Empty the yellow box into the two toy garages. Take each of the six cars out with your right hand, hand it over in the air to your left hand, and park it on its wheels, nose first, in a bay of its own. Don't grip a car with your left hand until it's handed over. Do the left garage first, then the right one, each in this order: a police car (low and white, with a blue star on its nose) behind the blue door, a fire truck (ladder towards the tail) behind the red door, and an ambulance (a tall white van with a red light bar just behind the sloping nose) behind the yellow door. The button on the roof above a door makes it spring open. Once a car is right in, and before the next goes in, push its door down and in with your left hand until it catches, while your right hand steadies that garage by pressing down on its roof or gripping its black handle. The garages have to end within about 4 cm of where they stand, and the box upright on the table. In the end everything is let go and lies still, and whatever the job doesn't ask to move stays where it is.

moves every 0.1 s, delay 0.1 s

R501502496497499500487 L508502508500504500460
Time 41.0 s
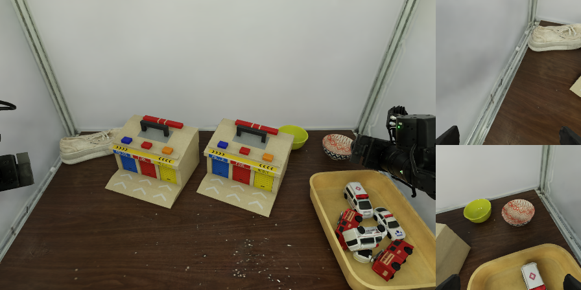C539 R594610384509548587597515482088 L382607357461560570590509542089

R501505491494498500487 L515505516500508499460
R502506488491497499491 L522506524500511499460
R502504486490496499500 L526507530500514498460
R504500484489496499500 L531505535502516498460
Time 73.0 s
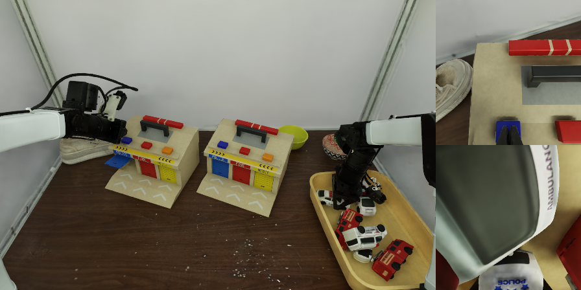C539 R588664386487599494470490405039 L429625421528563572593499464000

R499455499503500501490
R497449497511500502490
R495443497519500504490
R492441499525500505490
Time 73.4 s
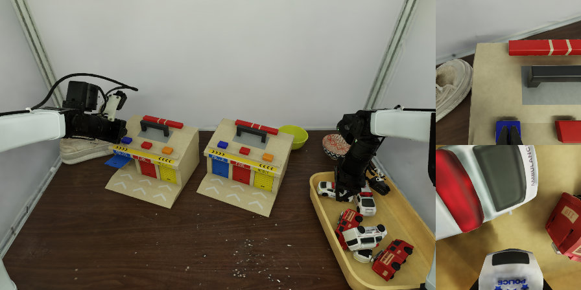C539 R587651387486599500470496405039 L429625421528563572593499464000

R490447499528500506490
R488454502529500507490
R488459505529500507490
R491471508522500506490
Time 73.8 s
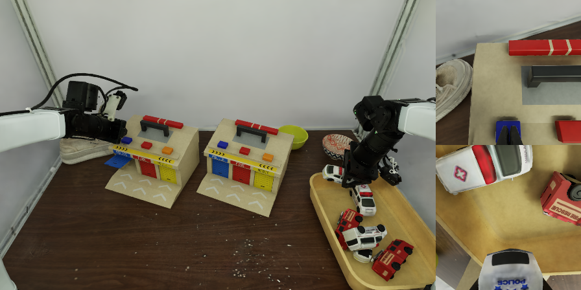C539 R586635384481595524470518406039 L429625421528563572593499464000

R493482510515500505490
R494493510509500503490
R496501507505500502490
R496502505504500502490
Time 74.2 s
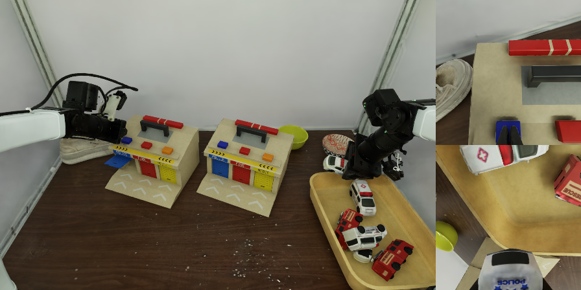C539 R585630385479592534469526409039 L429625421528563572593499464000

R497502504503500502490
R497501503503500502490
R497498503503500501490
R498497502
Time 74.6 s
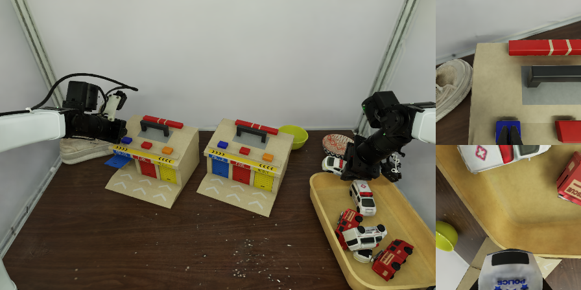C539 R584632386478591535469527409039 L429625421528563572593499464000

R499496501
R500496500
R501498499
hold
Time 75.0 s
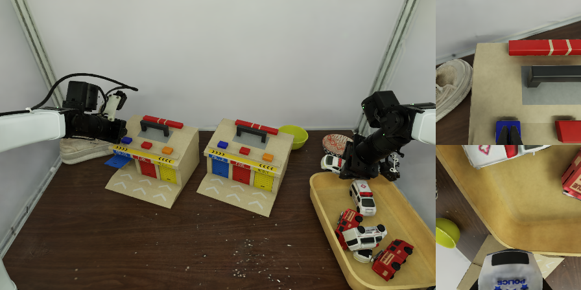C539 R583631387477590537469529410039 L429625421528563572593499464000

hold
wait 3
R486497499501496498490 L498493495500500500540
R472494499503491496490 L496487489500500500540
R463491500504489495490 L495482485500500500540
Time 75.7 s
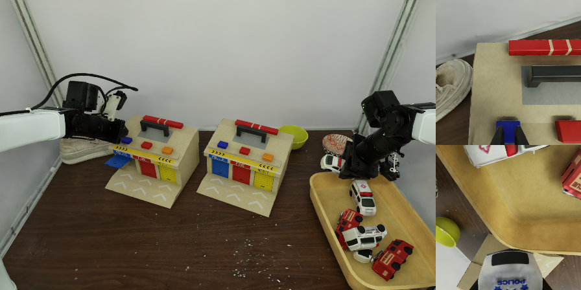C539 R580631386477590536472529409039 L429625421528563572593499464038

R459488502506488494490 L499480480502501500527
R461485506508489493490 L503480478504502501523
R464483510509490493490 L506485479505503501512
R461483511509489493490 L513491478508505502500
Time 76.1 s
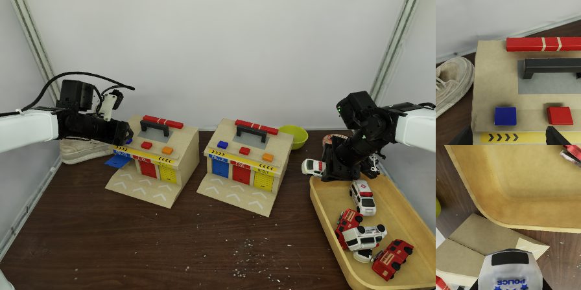C539 R566629383474590536488534407039 L428622415528563572593499464065

R461487512509489492490 L522494477512507503500
R466491513508491492490 L526493478514508504500
R464494512508490492490 L530489479517508504500
R463493513509489492490 L530486480521508504500
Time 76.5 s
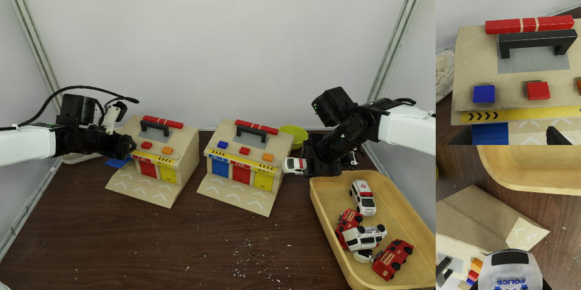C539 R553626383474589538501539408039 L434626406532560573591503458065

R469493513508491493490 L525485485519507504500
R464493513509489492490 L527486483520507504500
R463495513509488492490 L528484483521507504500
R468495513509490492490 L524486484519506503500
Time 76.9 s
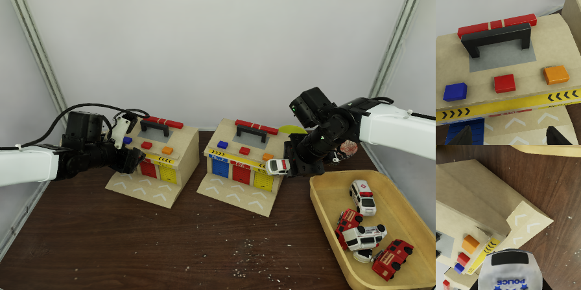C539 R543625383474588539513544411039 L442628398535552578587513452065

R464498512509489492490 L527486482519507503500
R463498512510488492490 L527484483521507503500
R468497513509490493490 L523485485519505503500
R463498513509489493490 L526486481519506503500
